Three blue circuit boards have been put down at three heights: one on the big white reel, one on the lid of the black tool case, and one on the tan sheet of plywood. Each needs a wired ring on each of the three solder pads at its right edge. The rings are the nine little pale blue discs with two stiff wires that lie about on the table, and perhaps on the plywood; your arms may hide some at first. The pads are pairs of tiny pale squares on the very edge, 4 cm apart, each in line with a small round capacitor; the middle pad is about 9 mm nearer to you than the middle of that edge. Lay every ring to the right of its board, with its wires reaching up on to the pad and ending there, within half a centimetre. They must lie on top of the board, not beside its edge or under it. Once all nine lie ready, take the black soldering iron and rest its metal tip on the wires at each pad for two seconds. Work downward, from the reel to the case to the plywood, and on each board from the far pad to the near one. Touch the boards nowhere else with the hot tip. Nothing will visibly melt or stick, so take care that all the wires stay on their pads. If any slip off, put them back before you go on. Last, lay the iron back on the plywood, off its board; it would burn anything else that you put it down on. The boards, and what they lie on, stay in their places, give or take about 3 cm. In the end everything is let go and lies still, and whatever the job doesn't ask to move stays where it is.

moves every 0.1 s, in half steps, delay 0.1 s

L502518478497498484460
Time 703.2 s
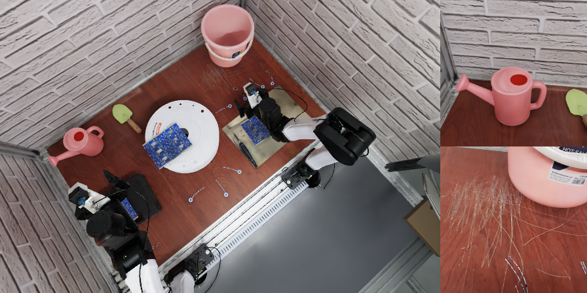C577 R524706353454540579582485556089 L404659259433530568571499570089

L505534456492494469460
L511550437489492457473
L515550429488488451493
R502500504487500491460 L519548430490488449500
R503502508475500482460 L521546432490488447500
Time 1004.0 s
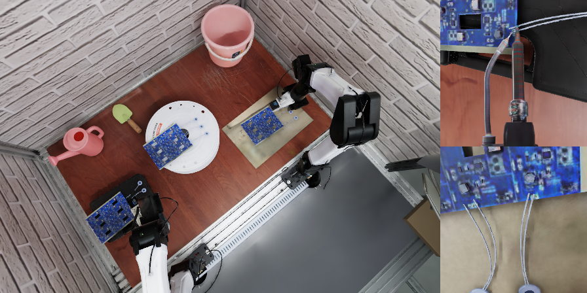C577 R573717345495600498456499590035 L432703221458590488569540560029

hold
hold
hold
hold
hold
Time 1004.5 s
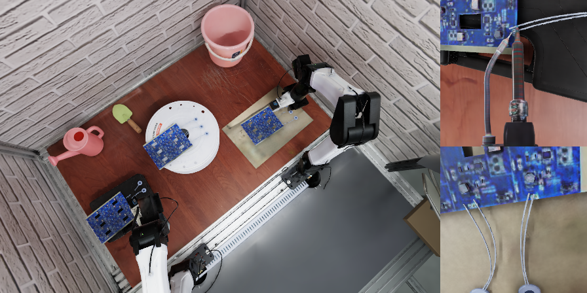C577 R573717345495600498456499590035 L432703221458590488569540560029

hold
hold
hold
hold
hold
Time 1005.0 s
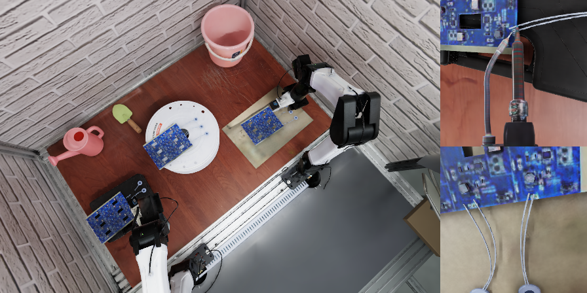C577 R573717345495600498456499590035 L432703221458590488569540560029

L500498498
L498494500502500502490
L500492500
L500490500504502502490
L498486500506500504490
L498482500508500503490
L498476502512502505490
L496470506517502507490
L495470510517502507490
L491474517517502507490
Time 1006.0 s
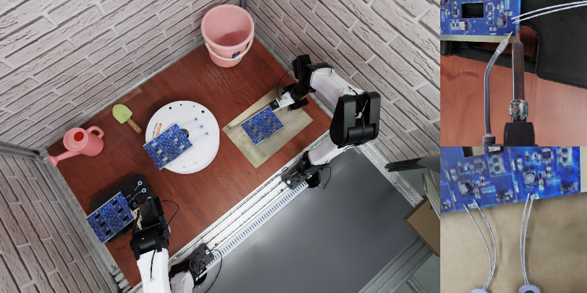C577 R573717345495600498456499590035 L433702219458590489569539561029

L489478521515500507490
L489480521513500507490
L489478521513500507490
L489478521513502509490
L487478521513502509490
L487480521513500507490
L487484517511500507490
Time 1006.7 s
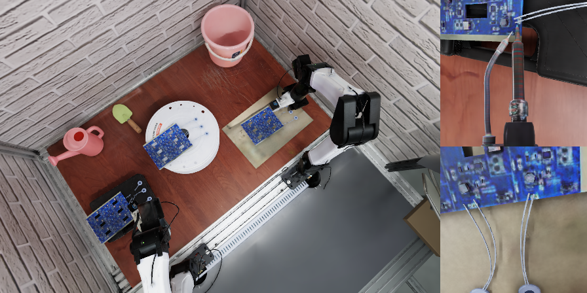C577 R573717345495600498456499590035 L434701219458590492569538562029

L491488515506500506490
L495492508
L496494504
hold
hold
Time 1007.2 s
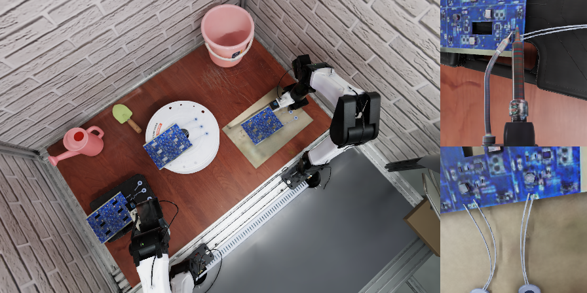C577 R573717345495600498456499590035 L432699221455589495568537563029

hold
hold
L483488509
L465476521
L452468532
L452470534
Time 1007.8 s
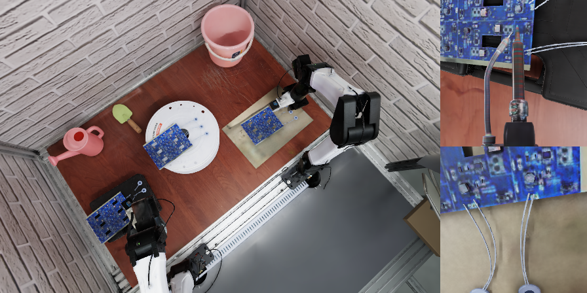C577 R573717345495600498456499590035 L430697223455589495567538564029

L454474533498504496490
L456474533498504496490
L472486522498504494490
L489498513498504494490
L504510502497504492490
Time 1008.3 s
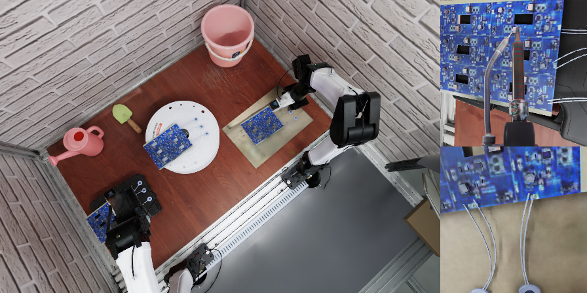C577 R573717345495600498456499590035 L419689230453588495566539564029

L508512499497502492490
L508512499499502492490
L508512499499502492490
L506510500500500494490
L504510498
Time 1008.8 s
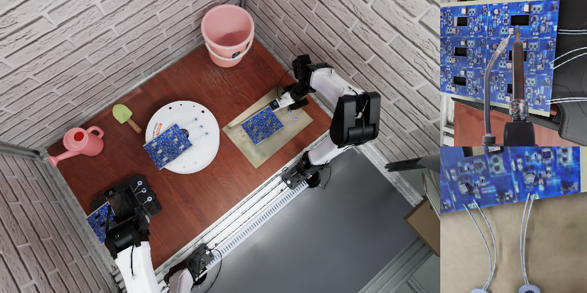C577 R573717345495600498456499590035 L420689230454589495567538563029

L502508498
L502506498
L502504498
L502504496
L502504496
L502504498
L502504498
L500502498
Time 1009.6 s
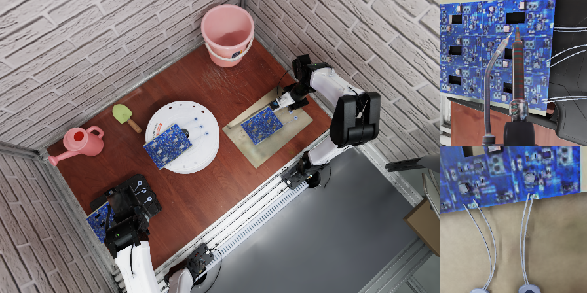C577 R573717345495600498456499590035 L420690230455589495568537563029

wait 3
L523500516504502500490
L549500537508502497490
L547500535508502497490
L553500538510500497490
L555496542514496497490
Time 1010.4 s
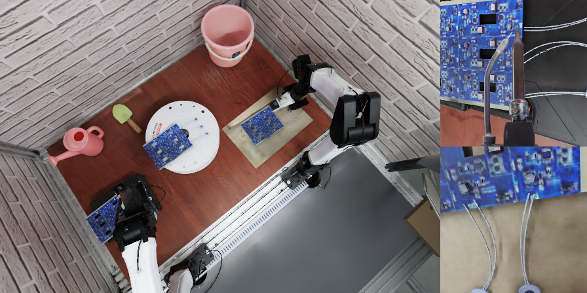C577 R573717345495600498456499590035 L426691234456590498570535562029

L566494551518496497490
L572492559520496497490
L571488561522494496490
L569486563524494496490
L571486563522494496490
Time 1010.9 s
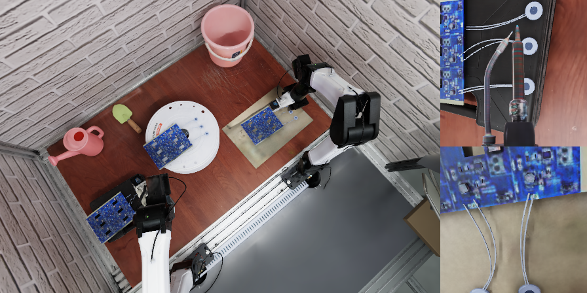C577 R573717345495600498456499590035 L439692243458591506572530563029

L571486563522494496490
L571486563522494496490
L571488561522494496490
L571488563524496496490
L571488565524496496490
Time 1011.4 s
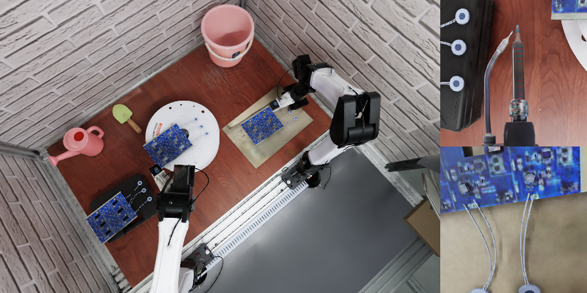C577 R573717345495600498456499590035 L454693254461591514573522564029

L571486569526496496490
L571486571526496496490
L571486571526496496490
L571486571526496498490
L571486571526496498490
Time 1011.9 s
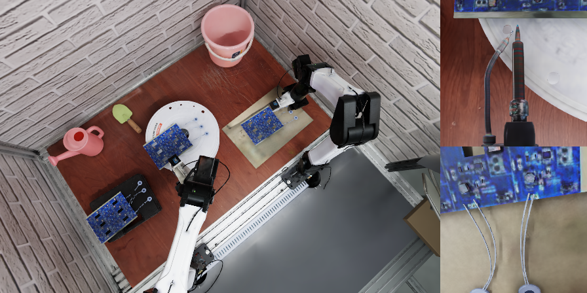C577 R573717345495600498456499590035 L469694264464590523575513565029

L571486571526496498490
L569484571526496498490
L569484571526498498490
L571484571526498498490
L573484571526498498490
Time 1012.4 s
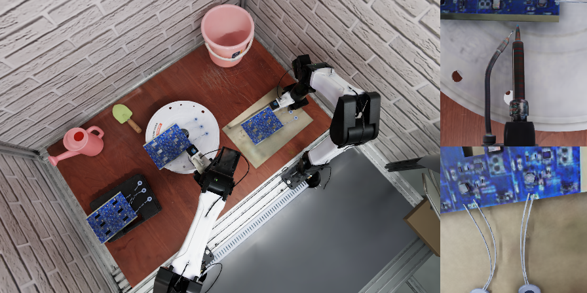C577 R573717345495600498456499590035 L483695275467589532575505566029

L573486571526498498490
L573486571526498498490
L573486571526498498490
L575486571526498498490
L575486569526500498490
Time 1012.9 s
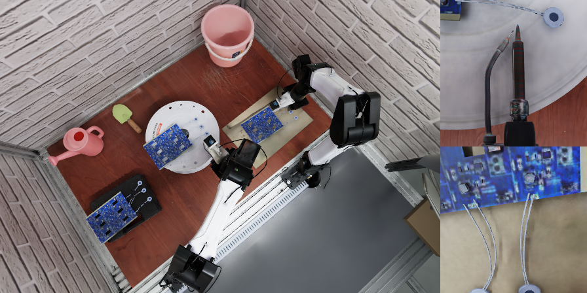C577 R573717345495600498456499590035 L496696285468586540576498565029

L575486569526500498490
L571492565524500498490
L569498563524500498490
L558522554520498499490
L550540547518498499490
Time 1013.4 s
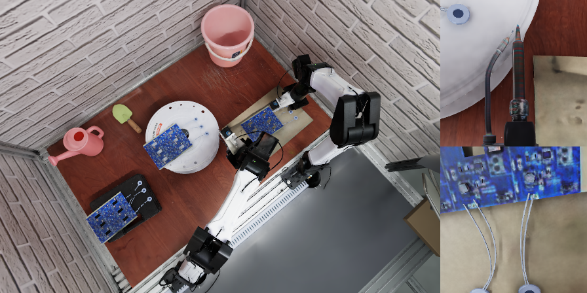C577 R573717345495600498456499590035 L510698296471582549577489563029

L543554543518498499490
L543558541518500499490
L532536532518500499490
L530538528516500499490
L528538526514500499490
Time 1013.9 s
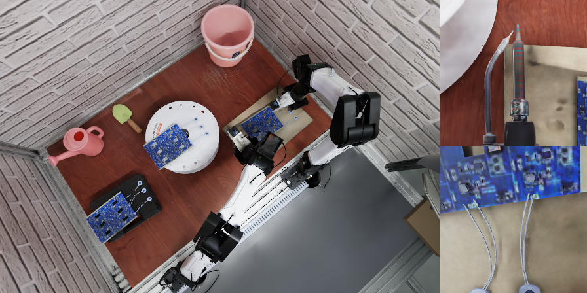C577 R573717345495600498456499590035 L518711302472580554577485562029

L528540528514500501490
L523532518510500501490
L517528513508500501490
L513522511508498501490
L511522511508498501490
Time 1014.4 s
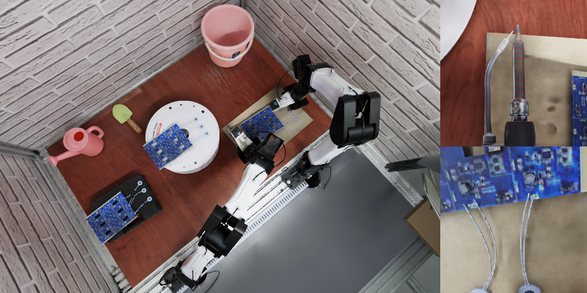C577 R573717345495600498456499590035 L521717305473578556577482562029

L511526509506500504490
L509524507506500504490
L508520505506500504490
L510520505506500504490
L511520507506500504490
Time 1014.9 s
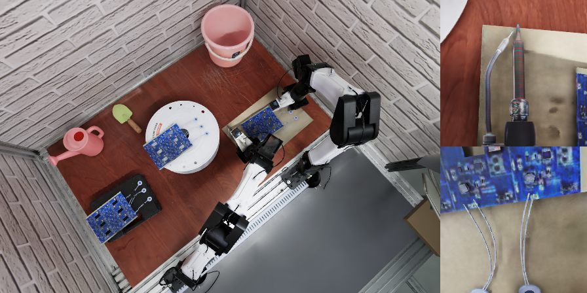C577 R573717345495600498456499590035 L522722306473578557576481562029

L508516505506500504490
L506510504506500504490
L506504504506500504490
L506500506506500504490
L506500506506500504490
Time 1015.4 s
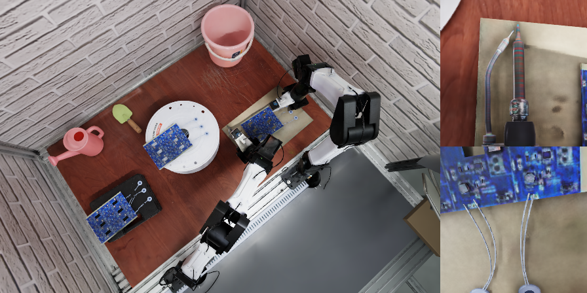C577 R573717345495600498456499590035 L522724306474578557576481562029

L506500504504500504490
L506502502
L504502502
hold
L500496504
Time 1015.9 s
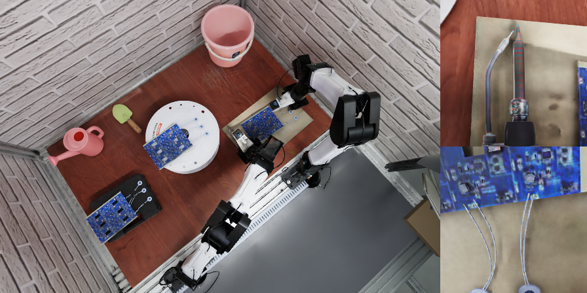C577 R573717345495600498456499590035 L523724306472576558577481561029

L500494504
L502494504
L502494504
L502496504
L502500504
L502504502
L500506502
L500506500500500500514
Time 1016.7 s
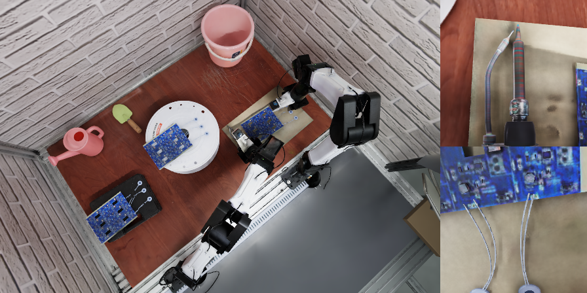C577 R573717345495600498456499590035 L523724306472576559577481561029

L500506500500500500511
L500506500500500500510
L500506498
L500508496
L498508496
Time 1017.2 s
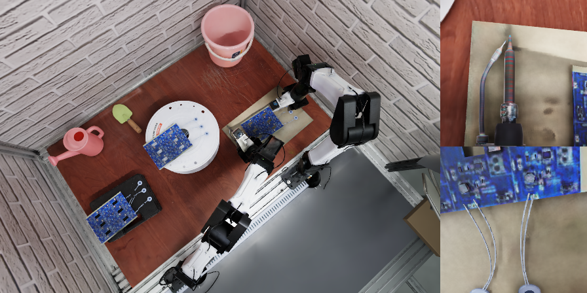C577 R573717345495600498456499590035 L523724307472575560576480561040

L498492496
L500476496
L498450496
L500426498
L500432496
L498446494
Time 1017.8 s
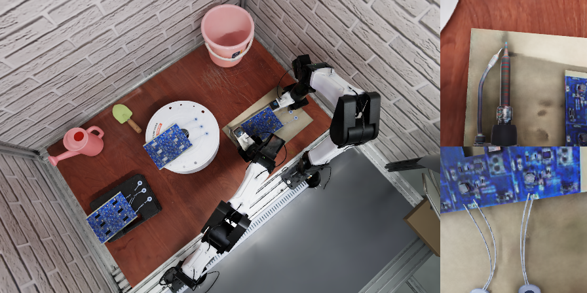C577 R573717345495600498456499590035 L523721308472575559577480561040

L495458490
L497460492
L500460496
L500458498
L502462500
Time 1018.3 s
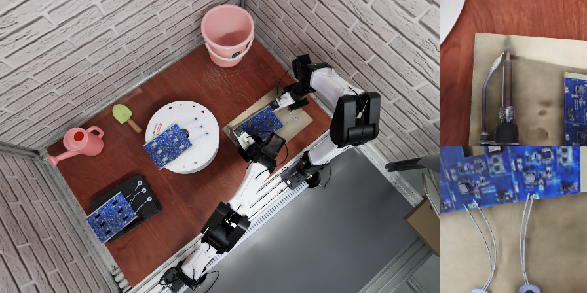C577 R573717345495600498456499590035 L523719307471576558577482561040

L502474500
L502490500
hold
L502508500
L502506500
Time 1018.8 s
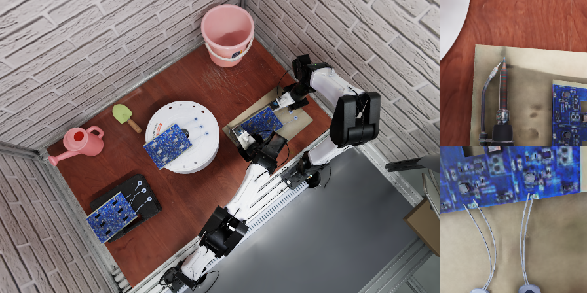C577 R573717345495600498456499590035 L523714307472575560577480561040

L502506500
L502506500
L502506500
L502506500
L502506500
L502506500
L502506500
L500506500
L500508498
L500508498
L475492490498492494500
L450476480495486486500
L432460469495480482500
L421440462496476478500
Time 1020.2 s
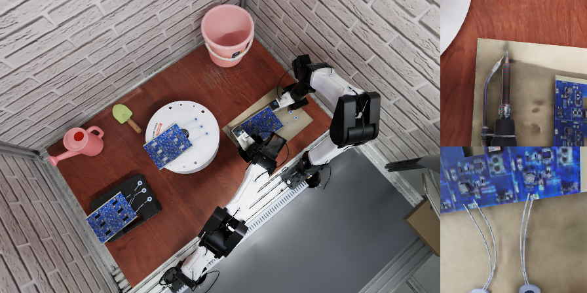C577 R573717345495600498456499590035 L522714305474577558575478563040

L419428466498472476500
L423434461496472476500
L427446457494474476500
L424456451490474479500
L422464448488472479500
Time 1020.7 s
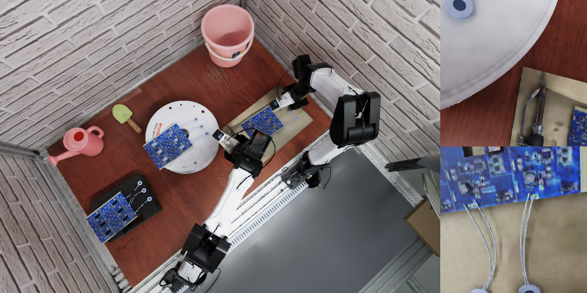C577 R573717345495600498456499590035 L510702301476581554561469573040

L420464448490470479500
L418480444488468477500
L416490442488468477500
L416500442488466477500
L418504442488466477500
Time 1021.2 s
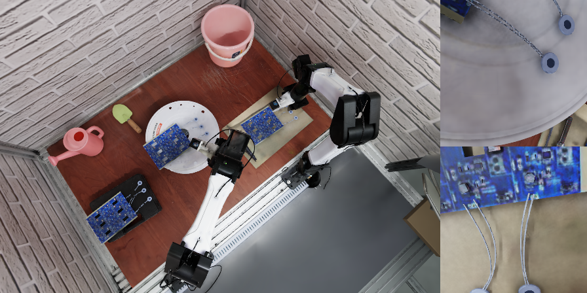C577 R573717345495600498456499590035 L493696293479587545539466585040

L420504444490466479500
L422502444490466479500
L422500444490466479500
L422500442488466479500
L424502441489466481500
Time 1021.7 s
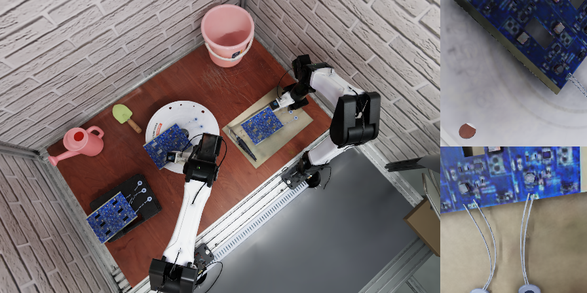C577 R573717345495600498456499590035 L477696285481592535515467593040

L423504439487466481500
L425506437487466481500
L425506435487464481500
L427506435487464483500
L429504435485466483500
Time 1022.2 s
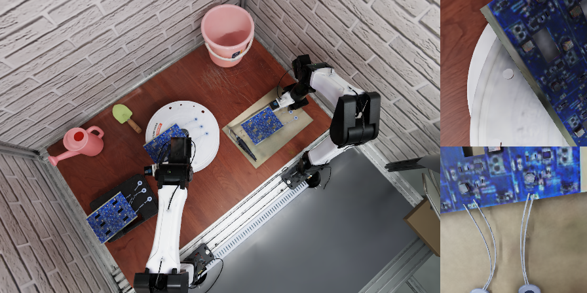C577 R573717345495600498456499590035 L460696277484595526489472595040

L431504435485466485500
L431504435485466485500
L431502435485464485500
L431500437485464485500
L431500439485464487500
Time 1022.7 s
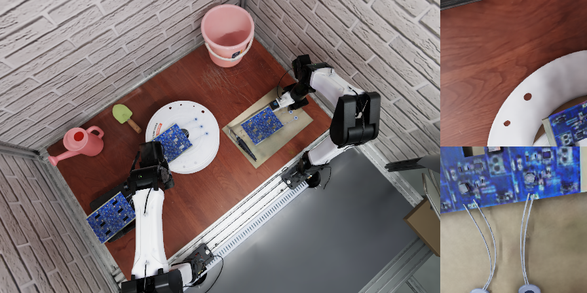C577 R573717345495600498456499590035 L445697268487598515465481592040

L432502443485464489500
L436508447483466489500
L442516450483468489500
L457516457483476489500
L467514460485480491500
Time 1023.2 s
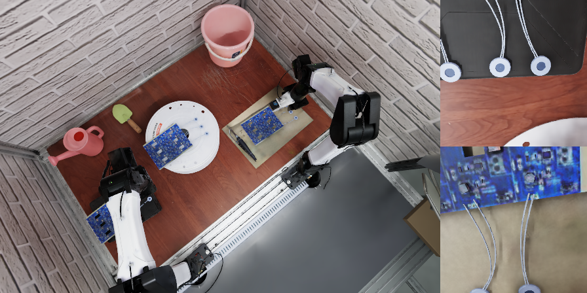C577 R573717345495600498456499590035 L430697260489599507444489582040

L473512466487482491500
L478512470489484493500
L486516475491488493500
L495520480492492495500
L501524482494496494500
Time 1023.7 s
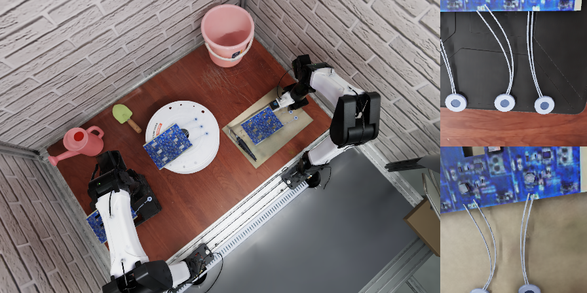C577 R573717345495600498456499590035 L424699256491600502437493577040

L501528482494496494500
L501534482494496494500
L499534484494496494500
L499528484494496496500
L499524484494496496500
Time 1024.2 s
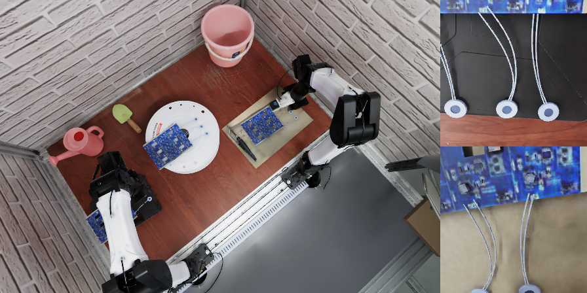C577 R573717345495600498456499590035 L424701256492600501436493577040

L501520484494496496500
L501518484494496496500
L501518482494496496500
L501516484494498496500
L499510490
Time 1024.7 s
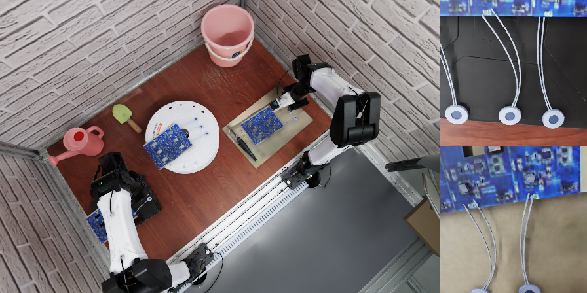C577 R573717345495600498456499590035 L424703255492600500435495576040

L500504496
hold
hold
hold
L498518498500496500488
L496532498500492500488
